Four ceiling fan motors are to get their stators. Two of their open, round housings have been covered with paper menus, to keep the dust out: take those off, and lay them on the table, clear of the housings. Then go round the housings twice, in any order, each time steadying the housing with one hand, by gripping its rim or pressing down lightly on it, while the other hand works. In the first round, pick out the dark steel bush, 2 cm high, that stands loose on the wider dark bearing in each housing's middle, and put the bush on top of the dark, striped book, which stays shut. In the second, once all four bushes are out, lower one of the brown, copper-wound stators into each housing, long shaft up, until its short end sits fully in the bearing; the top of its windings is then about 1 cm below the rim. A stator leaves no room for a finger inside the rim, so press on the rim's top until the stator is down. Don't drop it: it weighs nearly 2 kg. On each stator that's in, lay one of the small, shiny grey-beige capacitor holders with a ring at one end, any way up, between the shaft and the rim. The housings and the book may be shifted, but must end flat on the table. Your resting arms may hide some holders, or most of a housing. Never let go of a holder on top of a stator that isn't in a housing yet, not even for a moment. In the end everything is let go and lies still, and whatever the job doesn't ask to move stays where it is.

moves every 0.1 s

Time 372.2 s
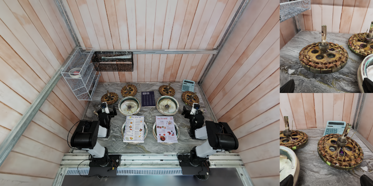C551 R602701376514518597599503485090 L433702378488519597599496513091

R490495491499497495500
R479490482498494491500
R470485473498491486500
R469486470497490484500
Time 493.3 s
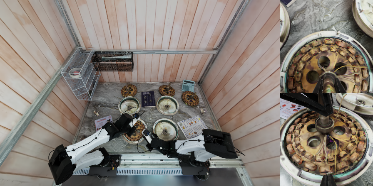C551 R505713319436552557566499575000 L489703333543580542570500428015

R501502499 L508501510502500498490
R501502499 L507500509502500498490
R500502499 L506500508502500498490
R500502499 L506501507501500498490
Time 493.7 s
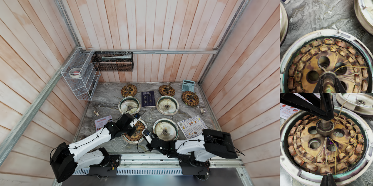C551 R505713319436552557566499575000 L489704333541582541570500428015

R500502498 L505503507501500499490
R500502498 L506502507
R501502499 L505502507
R501502500 L505501506
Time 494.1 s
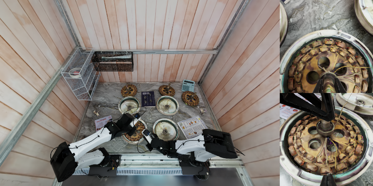C551 R505713319436552557566499575000 L490705333541582541570500428015

R501502499 L505501506
R500502498 L505501506
R500502499 L504501506
R501502499 L504501506
R501502499 L505501506
R501502499 L502502503501500499536
R501502499 L500503500500500500536
R501502499 L496508496498500502528
R500502499 L477541478486500513500
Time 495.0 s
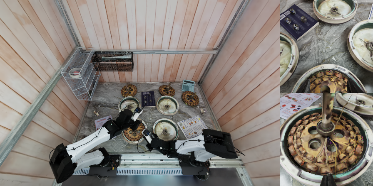C551 R505713319436552557566499575000 L498689342555563554570501429048

R501502499 L468564469479500521500
R501502499 L466570466477500523500
R500502499 L466571465476500523500
R501502499 L465571466476500523500
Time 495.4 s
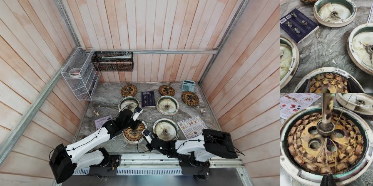C551 R505713319436552557566499575000 L499688343556562555570501429048

R501502499 L466570466477500523500
R500502499 L468564466478500522500
R503490496 L467538465481500518500
R506478494 L466512466485500515500
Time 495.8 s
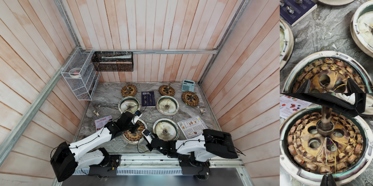C551 R507713318437554556566498575000 L494699338549573548570501428048

R518469503498503500500 L467489467488500512500
R523459513498507504500 L469473469490500510500
R522454523498511510500 L477475472492500509500
R521457528498512512500 L482488471491500509500
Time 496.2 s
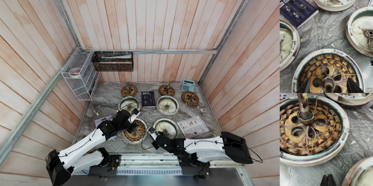C551 R519709322447561559571494570000 L492686335550571549569501428048

R516464526497510512500 L485502471490500510500
R515466526498510513500 L489506474491500510500
R515466527498510514500 L492503478493499508500
R514464528499510515500 L494500480494498507500
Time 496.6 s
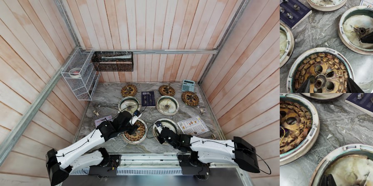C551 R531708330456565562580497559000 L495684330552572546567500425048

R515465530500509515540 L496502482495497507500
R515465531501509515540 L497504484496497507500
R514464533502509515536 L497507485496497507500
R502464524504504514511 L492507489496496507500
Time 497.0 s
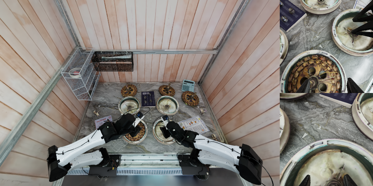C551 R543708337466569564589502545047 L499683327553571546566500425048

R501462526506503514506 L494507491497496506500
R503458531507504514500 L497508492498496505500
R511454540508507514500 L501509491499498505500
R501453534510504514500 L497510492498497506500
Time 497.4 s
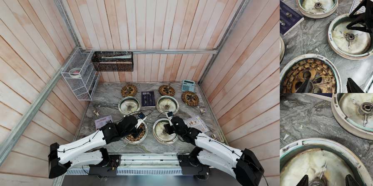C551 R551709342471573562593505537049 L502682325555569547566499424048

R500453534511503513500 L495514493498497506460
R504456536510504512500 L496519493498497506460
R513455544510507512500 L498522492498498506469
R505456539512504511500 L494523493497497507490
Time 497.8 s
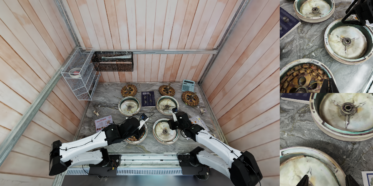C551 R560707349477575562597509524050 L507682324558566548565499424000

R504456539512503510500 L495522494498497507500
R507456541512504509500 L496522494498497506500
R516455549512507509500 L499525492499498506500
R509455543514504508500 L495523493498498507500
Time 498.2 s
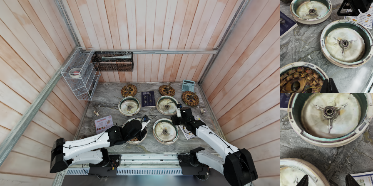C551 R567707354481577561598512515050 L510684324560564549565498424000

R509456543514504507500 L495522494499498507500
R513456545514504506500 L497522495499497506500
R521456552514507506500 L499526494499498506500
R514457546515505505500 L495525495498498508500
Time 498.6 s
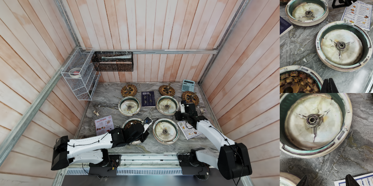C551 R576706362487579559599514503050 L514688322562561549564498423000

R514457545515504504500 L495523496499497507500
R517457547514505504500 L497522496500497506500
R525457553514508504500 L500526494500498506500
R518458547515506503500 L496524495499498507500
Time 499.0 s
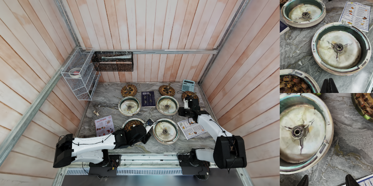C551 R584705369492581558599515493050 L518691321563559550563498423000

R518459546514505502500 L496522496499498506500
R522459548514506502500 L498521497500498506500
R529459555513509502500 L500526495500498506500
R523460547514507501500 L496525496499498507500
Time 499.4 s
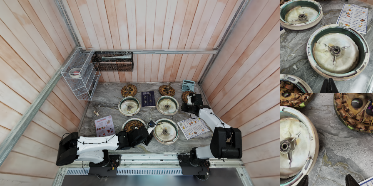C551 R591704375496583556598515485050 L522692321565556551563497422000

R522461546514507501500 L496524496500498507500
R525461547513508501500 L498522497500497506500
R533461554513510501500 L501526495501498506500
R527462547514508500500 L496525496500498507500
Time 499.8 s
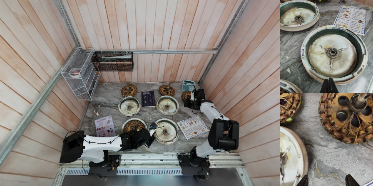C551 R600703383500585553596516475050 L526696320567553551562497422000

R526463546513508500500 L496524497500498506500
R529463547512509499500 L499522498500497505500
R534463553512511499500 L501524497500498506500
R530465546512510498500 L497524496500498507500
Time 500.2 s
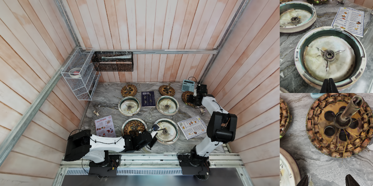C551 R608702391504586551593516466050 L529698319569550552562497422000

R526466540512508498500 L495522497500498507500
R522467538512507498500 L494521498500498507500
R522466539513507498500 L494522498500498508500
R522467538513506497500 L493523498499498509500
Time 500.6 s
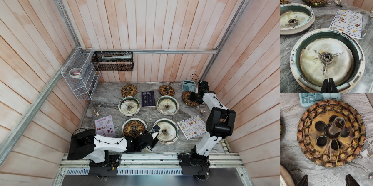C551 R613702396507588548590515460050 L532699319570548553562496421000

R519467535513505497500 L492522497499498509500
R517467533514504497500 L491522497499498509500
R516467532514504497500 L490522497499498509500
R515467532514504497500 L489522498499498510500
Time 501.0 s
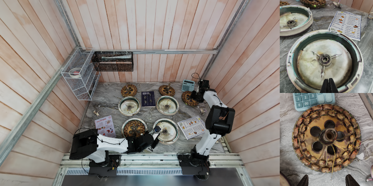C551 R616702398509588546589514456050 L533700318571546553561496421000

R515467534515504497500 L489523498499498510500
R515467534515504497500 L489523498499498510500
R514467531515503497500 L488523498499498511500
R512467529515502497500 L487523498499498511500
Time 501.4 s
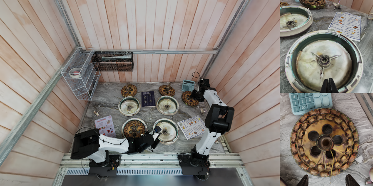C551 R617702400509589545588514454050 L534700318572545553561496421000

R510467528515502497500 L487522498498498511500
R509467528515501497500 L487522498498498511500
R509466528516501496500 L486522498498498512500
R509467528516501496500 L486522498498498512500
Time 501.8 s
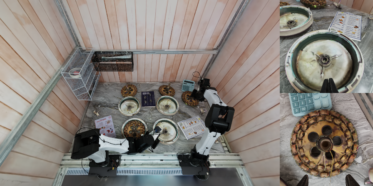C551 R618700400510588546588514454050 L534701318571546554562496422000

R508469526515501497500 L487520498498499511500
R507475522513501497500 L489517499498499509500
R505481516510501498500 L492513499499500507500
R503488510506500498500 L494510499499500505500
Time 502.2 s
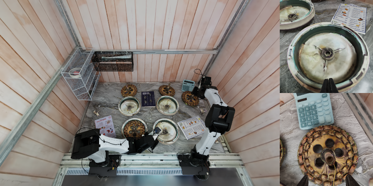C551 R620695406512583554588517455050 L531704318567551554563499422000

R501492505504500499500 L496506499499500503500
R501494503 L498503499
R500496501
R500497499
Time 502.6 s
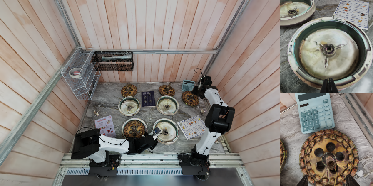C551 R620694407513582556588517455050 L530706318566553554563501422000

R499498498 L501498500
R499498498 L501498500
R499498498 L501498500
R500498498 L501498500
L501498500
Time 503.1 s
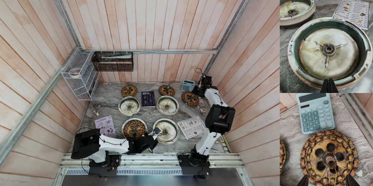C551 R620693407513581557588517455050 L530706318566553554563501422000

L501498500
R499502499
R499502499 L501498500
R500502499 L501498500
R499502499
R500502499
R500502499
R502513503 L502504499
R505521506501500500500 L502509497
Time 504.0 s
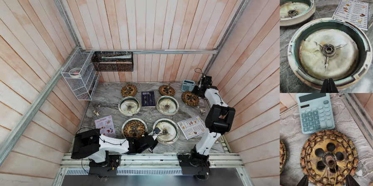C551 R620693407513581557588517455050 L530706318566552554563500422000

R506524507 L502511497
R505529509 L502512498
R503530511 L502509500
R501531512 L502507501
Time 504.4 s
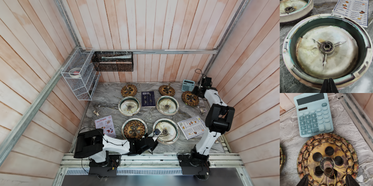C551 R622696409514580558587518455050 L531709317566553553563500422000

R500529508 L501506501
R500526507 L500505501
R500524506 L500505501
R500526506 L500506501
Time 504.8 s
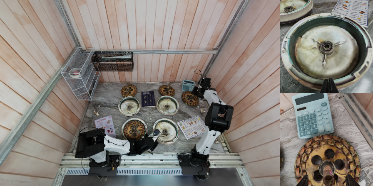C551 R622699410514580559587518455050 L531710317567552553563499422000

R500528506 L500507500
R500528506 L500507501
R499527505497499501500 L499506501
R499524503 L499505501
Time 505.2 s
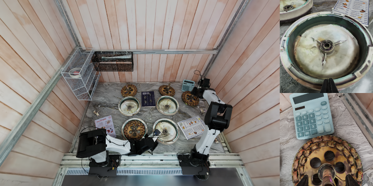C551 R623702412514580559587518455050 L531711317567552553563499422000

R499521502 L499504500
R499519502 L500503501
R499519502 L500503501
R499519501 L500504501
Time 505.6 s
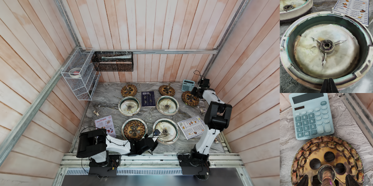C551 R623703412514580558587518455050 L531712317567552553563499422000

R498517500 L500503501
R498511500
R499504501
hold
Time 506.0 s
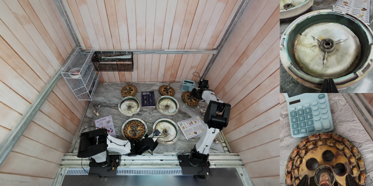C551 R623707412514581557587517454050 L531712317566553554563500422000

hold
hold
hold
hold
R499500500500500500460
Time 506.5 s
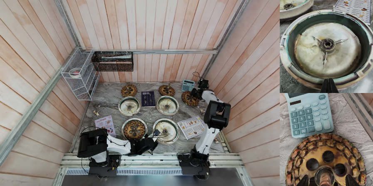C551 R623707412514581557587517455041 L531712317566553554563500422000

R499500500500500500460 L501500499
R500490502501500500469 L501500499
R503481502502501499485 L500501500
R503480502502501499486
